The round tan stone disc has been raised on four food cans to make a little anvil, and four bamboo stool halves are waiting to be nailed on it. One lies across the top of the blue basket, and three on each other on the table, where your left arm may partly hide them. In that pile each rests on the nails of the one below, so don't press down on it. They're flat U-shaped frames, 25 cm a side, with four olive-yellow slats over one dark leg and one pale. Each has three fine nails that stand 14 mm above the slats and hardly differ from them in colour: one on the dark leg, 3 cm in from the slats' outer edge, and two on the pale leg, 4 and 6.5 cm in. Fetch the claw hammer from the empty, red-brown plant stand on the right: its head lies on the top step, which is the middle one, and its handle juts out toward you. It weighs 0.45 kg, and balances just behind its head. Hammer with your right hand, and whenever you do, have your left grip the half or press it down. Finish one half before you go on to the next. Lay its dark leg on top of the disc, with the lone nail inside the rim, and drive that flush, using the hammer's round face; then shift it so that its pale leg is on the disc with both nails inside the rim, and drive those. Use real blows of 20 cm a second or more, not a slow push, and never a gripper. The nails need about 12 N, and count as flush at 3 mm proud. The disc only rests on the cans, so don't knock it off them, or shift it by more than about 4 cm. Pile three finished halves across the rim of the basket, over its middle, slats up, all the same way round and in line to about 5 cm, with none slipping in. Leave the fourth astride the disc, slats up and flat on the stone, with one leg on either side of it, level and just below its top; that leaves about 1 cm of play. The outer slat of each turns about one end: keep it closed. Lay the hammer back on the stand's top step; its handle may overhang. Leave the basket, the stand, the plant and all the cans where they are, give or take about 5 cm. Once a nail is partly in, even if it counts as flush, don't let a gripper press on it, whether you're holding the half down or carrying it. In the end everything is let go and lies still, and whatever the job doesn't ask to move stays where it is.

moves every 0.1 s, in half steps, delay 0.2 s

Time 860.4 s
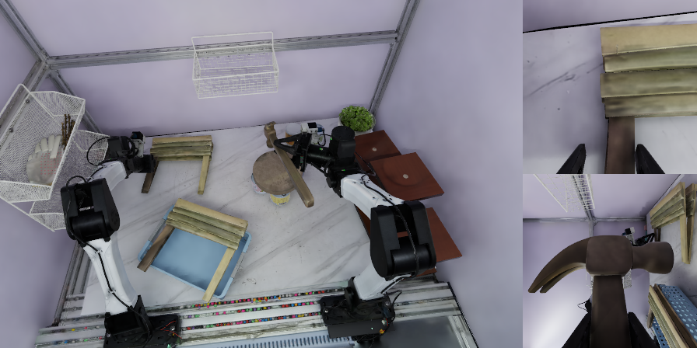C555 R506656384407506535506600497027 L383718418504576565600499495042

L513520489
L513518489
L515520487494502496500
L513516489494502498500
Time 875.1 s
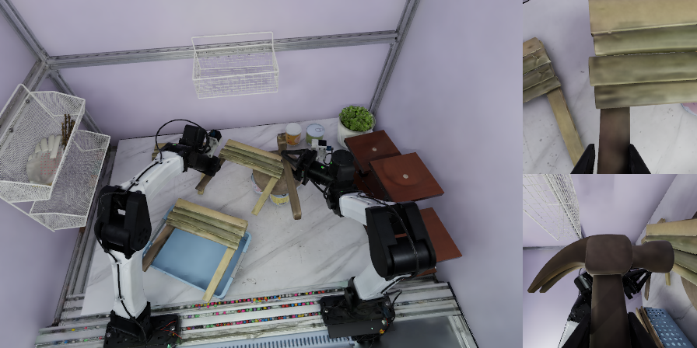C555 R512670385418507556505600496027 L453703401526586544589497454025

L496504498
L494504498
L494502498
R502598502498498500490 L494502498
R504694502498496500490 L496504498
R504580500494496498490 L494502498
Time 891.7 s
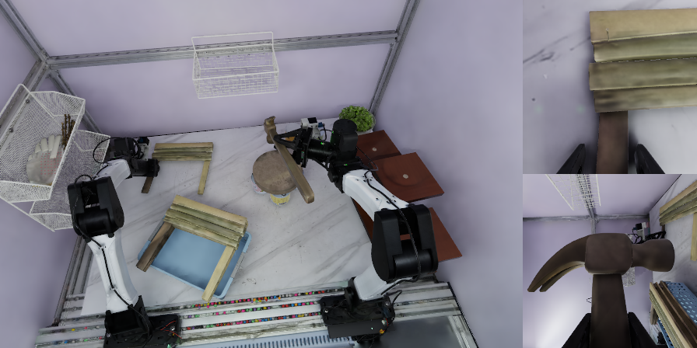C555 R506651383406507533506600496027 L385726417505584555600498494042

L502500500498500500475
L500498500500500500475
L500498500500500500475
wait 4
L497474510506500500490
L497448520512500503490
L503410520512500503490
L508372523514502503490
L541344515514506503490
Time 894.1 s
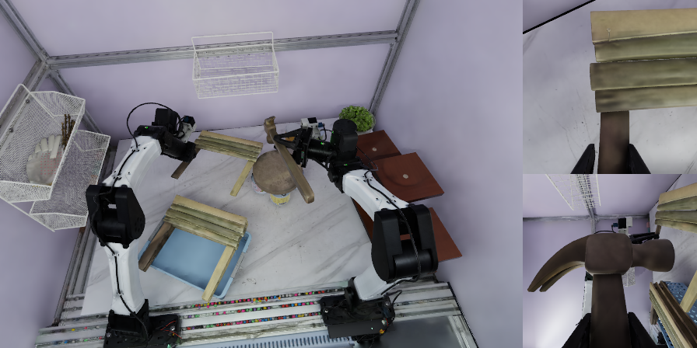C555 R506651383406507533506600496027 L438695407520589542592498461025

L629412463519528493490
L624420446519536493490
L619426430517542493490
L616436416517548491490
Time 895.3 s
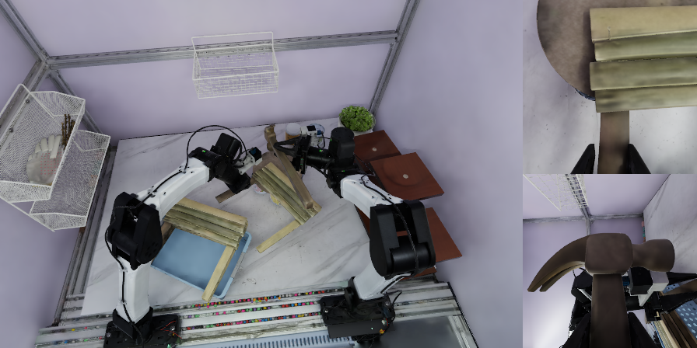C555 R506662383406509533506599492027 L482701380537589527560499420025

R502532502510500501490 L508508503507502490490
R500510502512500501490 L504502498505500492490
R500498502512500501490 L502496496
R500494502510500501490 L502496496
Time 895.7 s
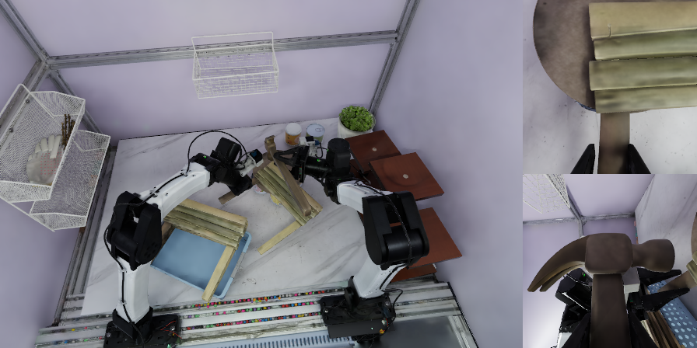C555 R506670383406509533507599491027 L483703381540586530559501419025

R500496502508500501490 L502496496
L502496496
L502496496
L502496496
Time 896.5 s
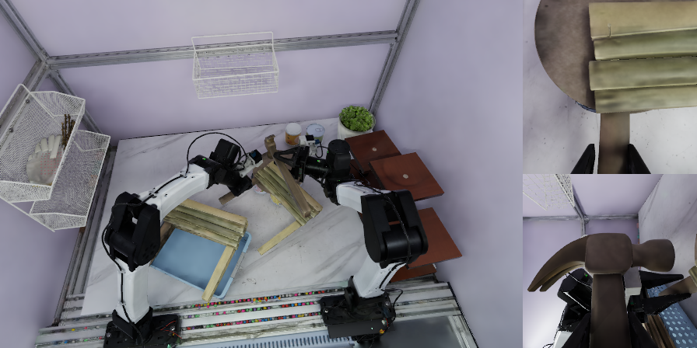C555 R506670383406507533506600496027 L483703381541585532559501419025

L500496498
L500496498
L500496498
R500596500 L500496498
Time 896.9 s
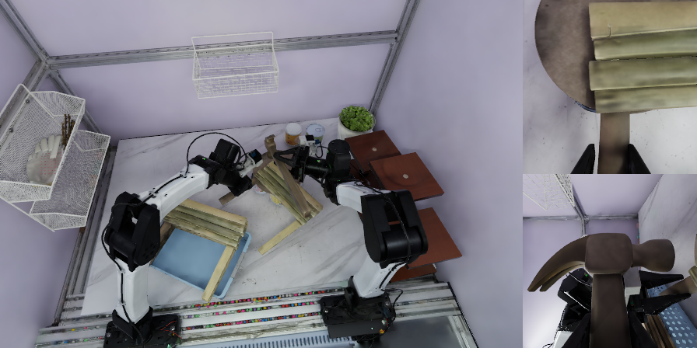C555 R506670383406507533506600496027 L483703381542585531560500420025

R498692502 L500496498
R498574500 L500496498
R498392494 L500496498
R505338490486502499490 L506480506502502498490
R510344497 L509458515508502497490
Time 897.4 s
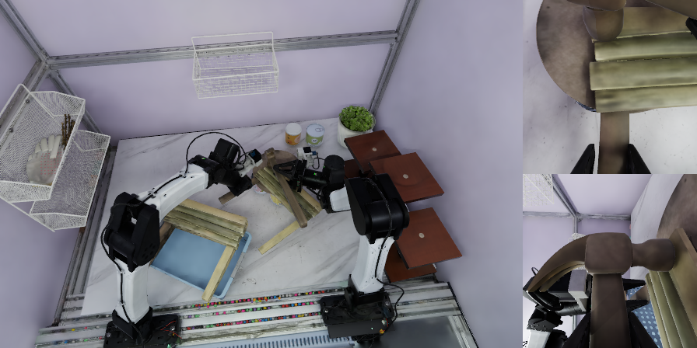C555 R506684384406508533507600497027 L483702381542585531560500420025

R520398503 L507438513506502498490
R526456506478500498490 L505418512506500498490
R528476504474500498490 L503416512506500498490
R526460502484500499490 L501426508506500498490
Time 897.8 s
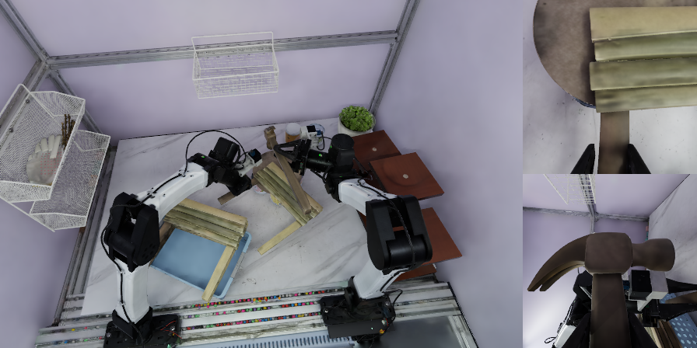C555 R506661383406504533505600505027 L483700380541586529560498420025

R514450497 L502448506
R507450492 L503460508508500499490
R503454488 L505460516510500497490
R503458490 L508456523514500495490
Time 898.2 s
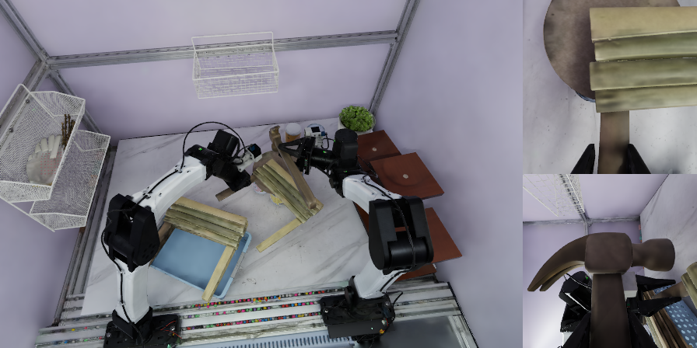C555 R509662385406508534507600494027 L482695379540588526560496420025

R503458490 L510454527517500493490
R505458490506498502490 L512456527517500493490
R505460492508498503490 L510460527517500493490
R502472496 L509468521514500495490
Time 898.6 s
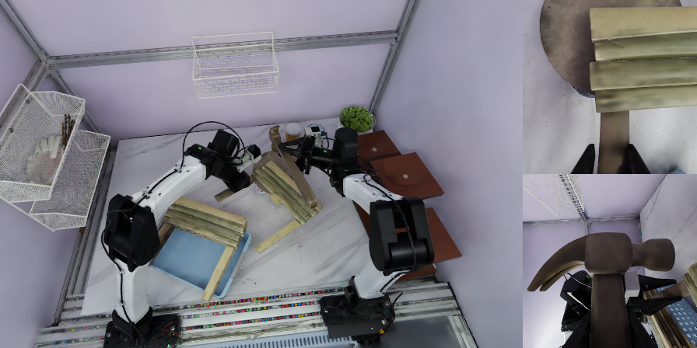C555 R509661384406509534507600493027 L482695378539588525560496420025

R502490500 L505478514510500497490
R500504502 L501486510506500498490
R502508502 L499492508
R502508502 L500496504
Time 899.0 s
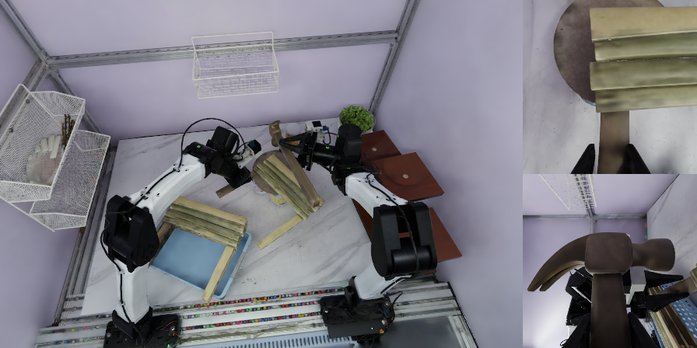C555 R509655383406506533506600498027 L483691381542586529559499420025

R502508502
R500508502
R500508502
R500508502
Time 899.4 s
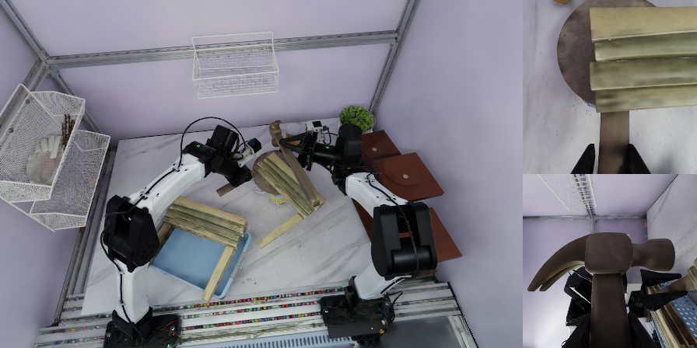C555 R510655384406506533506600497027 L483690381542586530559499420025

R500508502
R500508502
R500508502
R500508502
R502508504498508500490 L487496511498494500490
R506510506498516500490 L475490520496486498490
R509510509498528500490 L455486543494474498490
R513500511502538500490 L434494560490462497490
R511484509508536501490 L417512570488454499490
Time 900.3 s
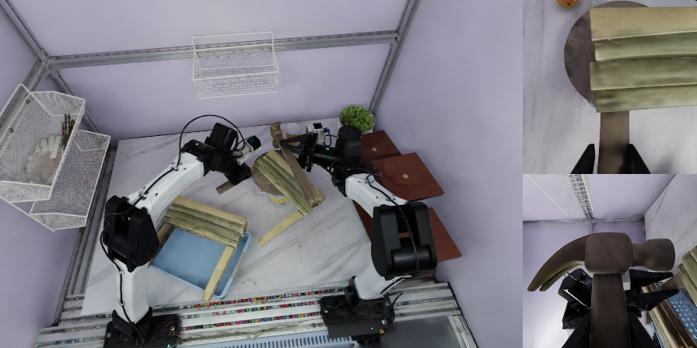C555 R511659385408509538506600492027 L482686384542584534562500422025

R508470507514530501490 L411540574486450501490
R504468506514520501490 L404570561482452505490
R504476504510512501490 L396580553482456505490
R502478500510506503490 L407586540484464505490
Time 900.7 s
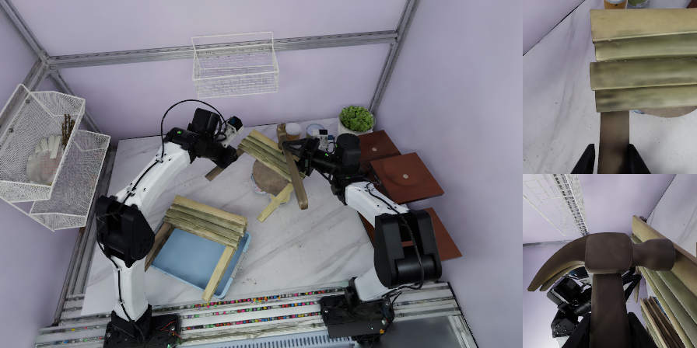C555 R512660386415510552506599491027 L468680396536582544578500437025

R498478496510502503490 L420596531486470503490
R496492494510500503490 L451608517486482503490
R496504494512500503490 L476610506488488501490
R496520494510500501490 L494596506490494501490
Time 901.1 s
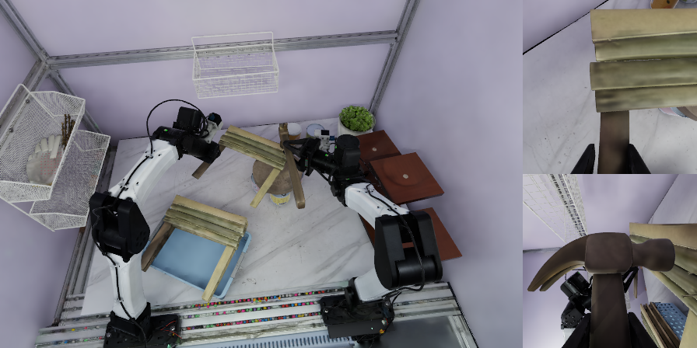C555 R513661387417510554506599490027 L454687401527584547587499451025

R496534498508500501490 L502590506494496500490
R496536502508500501490 L503582508494496500490
R496540504508498501490 L502588504494496500490
R496524504508498501490 L502576502492496501490
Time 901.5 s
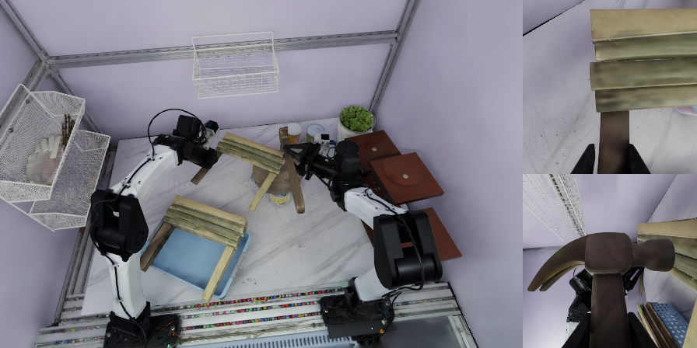C555 R513664385417509554506600492027 L453693401527585546588499452025

R496506504508498501490 L500568502492498501490
R496494504510500501490 L500558500490498501490
R496492502510500501490 L500558500490498501490
R496494502508500501490 L500560498488498501490
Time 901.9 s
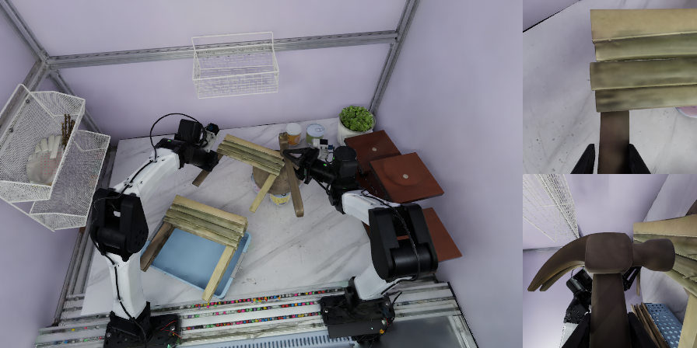C555 R513669386417509554506599491027 L453696402527584548588499453025

R496498500 L500560498488498501490
R496502500 L500556496490498501490
R498504500 L500538494492498501490
R498506502 L498516494
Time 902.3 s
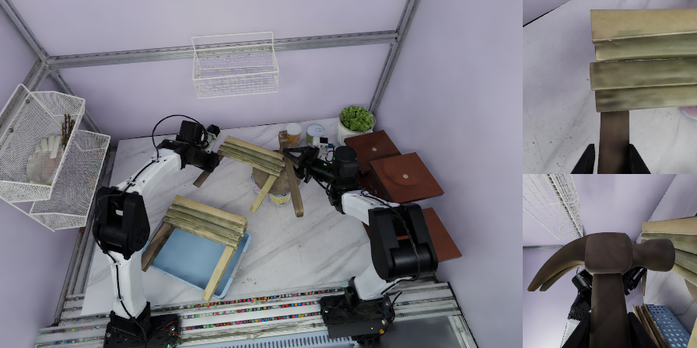C555 R513668385416507554505600495027 L453701402527585545588497453025

R500504502 L496512494
L496512494
L496512494
L496512494
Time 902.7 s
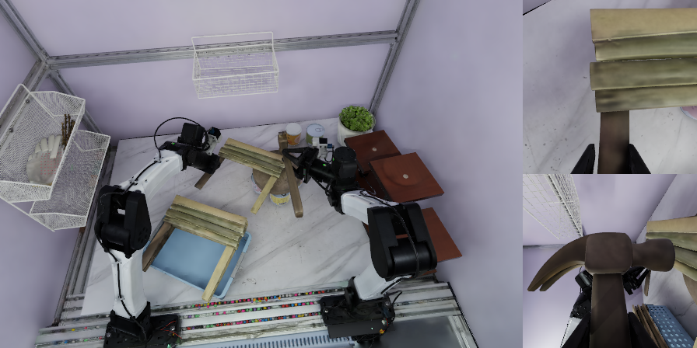C555 R512668386416507554505600495027 L453702402527585545588497453025

L496512494
L496510494
L498508496
L498508496
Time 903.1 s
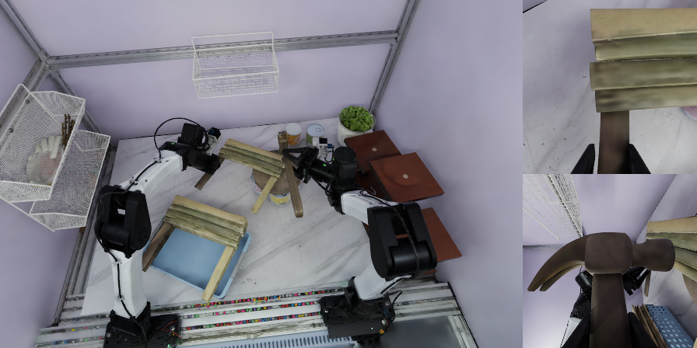C555 R512668386416507554505600495027 L453702402527585545589496454025

L498508496
L498508496
L498508496
L498506496
L498506496
L498506496
L498504496
L498504496
L498504496
L498502496
L498502496
hold
R498498502
R494496504498498500490
R494494506
R492494505
R494596504
R496698504
R496586498
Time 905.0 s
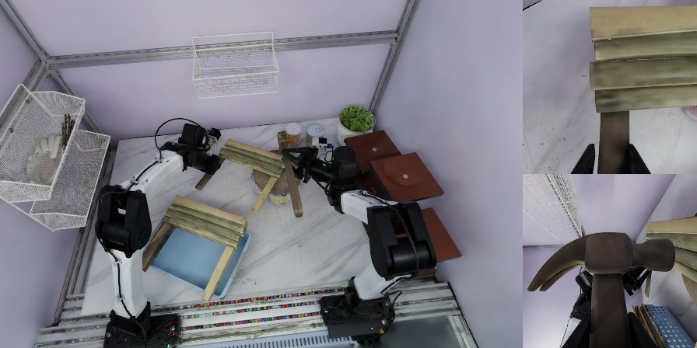C555 R512669386416507554505600496027 L453703402527585545589496454025

R499410486
R497358480490502501490
R492380477
R484458473
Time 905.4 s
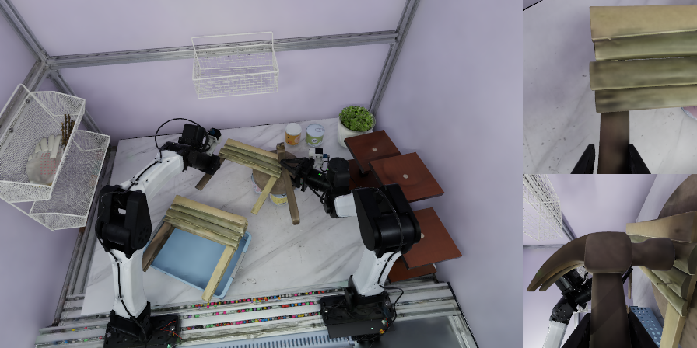C555 R512678387416507554506600496028 L453703402527585545589497454025

R480536471476498498490
R484548473474500498490
R490528473482502499490
R497608482492502501490
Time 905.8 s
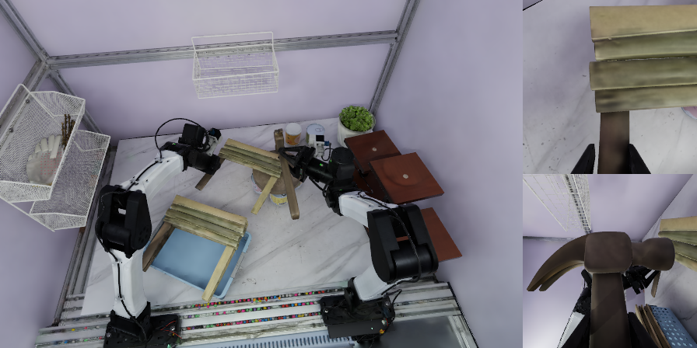C555 R509666383415504553505600501028 L453703402527585545589497454025

R501698486
R503578492
R503402490
R514342497488504501490 L501478508504500498490
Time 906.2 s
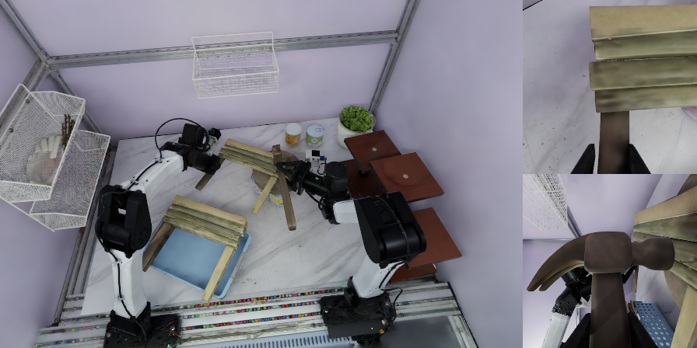C555 R508683382415506553506600499028 L453703402526585545589497454025

R521352509 L505458516510500497490
R532416524492502499490 L503438514508500497490
R544486533472500496490 L501418510506500498490
R542504527470500496490 L502414506504500496490
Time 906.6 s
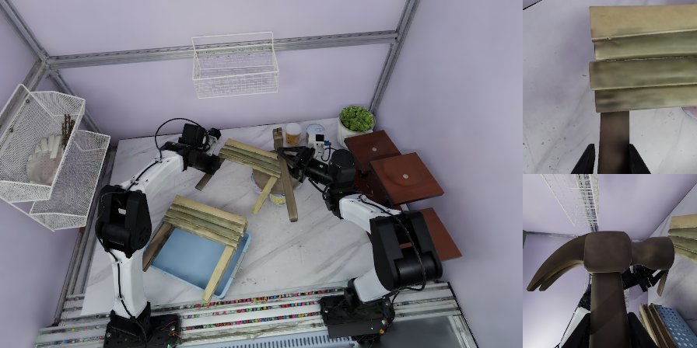C555 R509657383416498553504600508028 L453702402526586544589497454025

R531486520480498499490 L506420504502500494490
R512484507490494499490 L511434511505498488490
R502488500494494500490 L515440519509498485490
R496496496494494500490 L520448525513498483490
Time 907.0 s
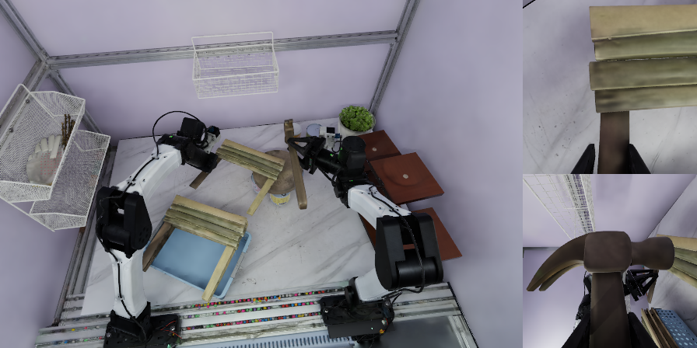C555 R516657388418506557505600498028 L450698399520590539588501453025

R496498496494494500490 L522450530515496481490
R498494498 L522450532515496481490
R498490498 L522450532515496481490
R498490498 L522450532517498481490
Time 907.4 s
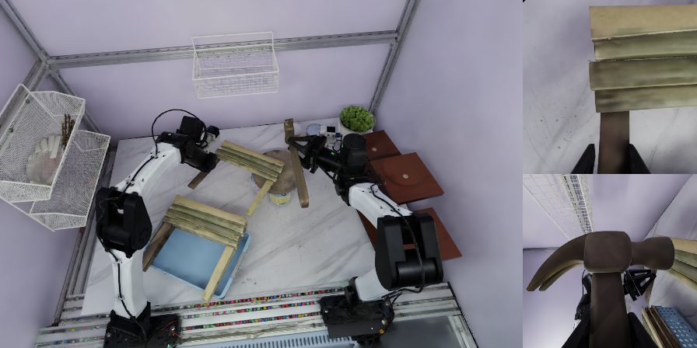C555 R516658387417508555506600494028 L450697398519591537588501452025

R498494498 L520458527515498483490
L515470519511498487490
L509474515509498491490
L505478510506498494490
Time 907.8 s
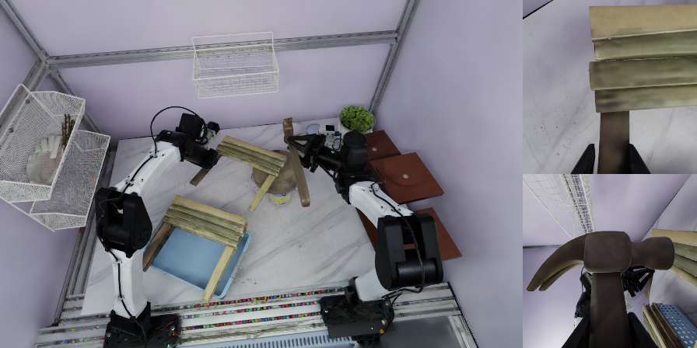C555 R516657387416508553506600494028 L452693400524588541588498453025

L502484506
L500490502
L498494498
L498496498
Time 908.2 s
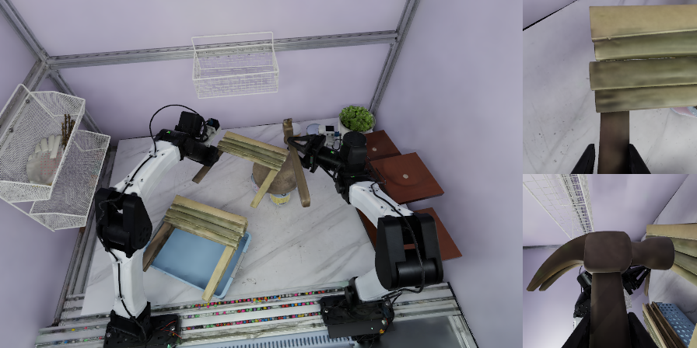C555 R516657387416508553506600494028 L453692402526586543589497454025

L498496498
L496496498
L498496498
L498496498
L498496498
L496496498
L496496498
L498496498
R506480498502500496490 L498496498
R512464497503500490490
R527446490506498478490
R543434481506498466490
R556452472507496454490 L498504498
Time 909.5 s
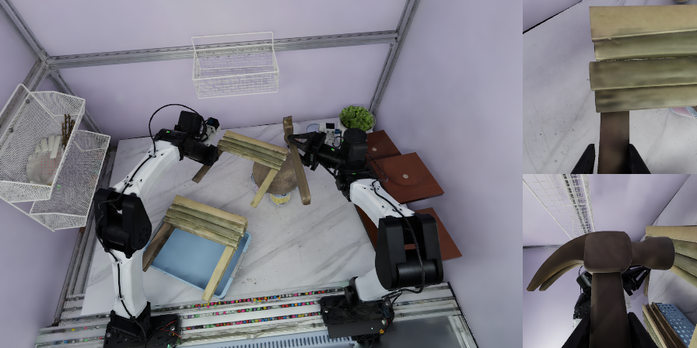C555 R517653388416510553509599495028 L453691402526586544589497454025

R563486464502494446490 L498504498
R563528456494492439490 L498504498
R563554452486492439490 L498504498
R570564447484492439490 L498504498
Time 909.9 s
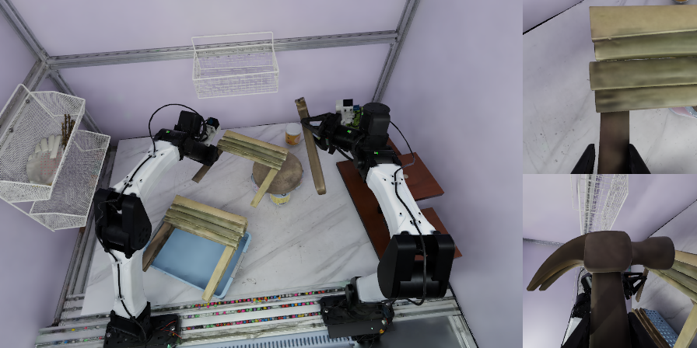C555 R526639388421520558530595507028 L453690402526586544589497454025

R578566447486492437490 L500504498
R590568446486492437490 L500504498
R596568441484490439490 L500504498
R603566435484490441490 L498504498
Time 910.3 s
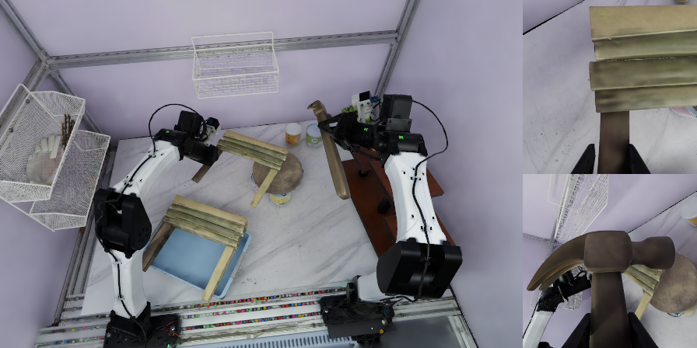C555 R541639383434545560562578510028 L453691402526586544589497454025

R605562429484488443490
R608560423486488445490
R610558423486486447490
R612556422486486447490 L519502493
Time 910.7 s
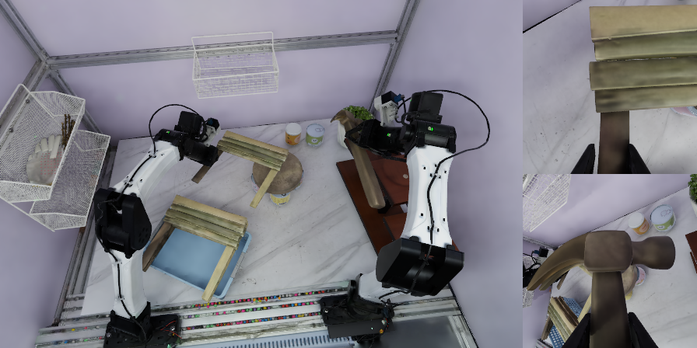C555 R559642378451561562582556510028 L453691402526586544589497454025

R612552424487486449490 L535502486
R609550425487486451490 L554504480
R607548427489486453490 L570500477
R585556436489486461490 L576498477
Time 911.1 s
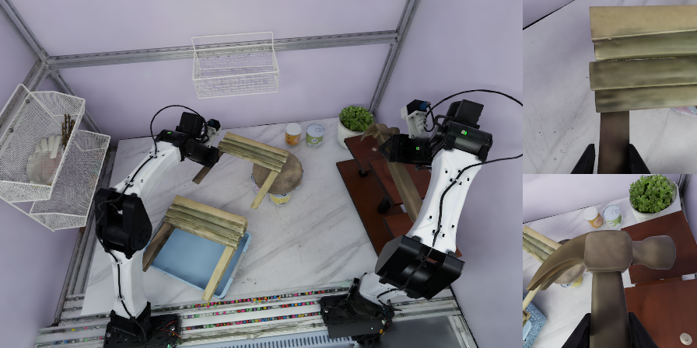C555 R582646369474573563596525511028 L455692400525587543588498453025

R562566446490486471490 L571496483504496496490
R525576462491486487490 L565498486506494496490
R500576474492488497490 L563498488506492496490
R485566485496492506490 L549510493506492496490
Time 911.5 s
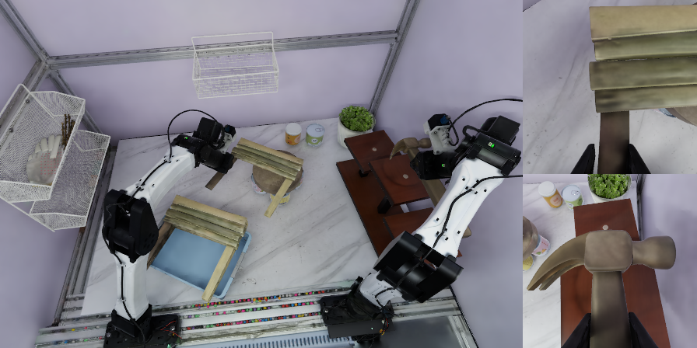C555 R600652361493578562599500512028 L467693395525588541587498451025

R481558491497496510490 L538520499504492496490
R478552492497498512490 L520530507504492496490
R478552492497498514490 L509532513504494496490
R477542490495500516490 L505522516506494496490
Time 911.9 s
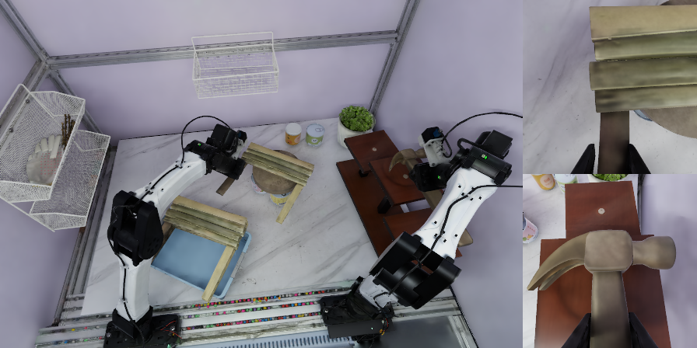C555 R602660360495579561599494516028 L475696391525588541587498451025

R477532490495500516490 L505512516506494496490
R475524490495500516490 L505502518506496496490
R473522488495500518490 L505498518506496496490
R471524484493500518490 L505498514504496496490
